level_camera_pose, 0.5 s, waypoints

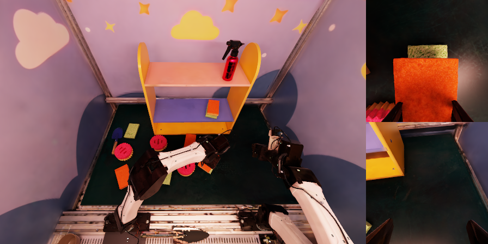R 406 623 345, 11 62 78, 99 0 -14, 96. L 147 728 324, 21 95 25, 79 -2 -61, 55. Camera 799, 1 78 63, 100 -1 0
R601656336511562578599500486096 L537682331521595525579498439055

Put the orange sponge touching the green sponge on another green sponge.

R601656336511562578599500486097 L540687334522593531582500443014
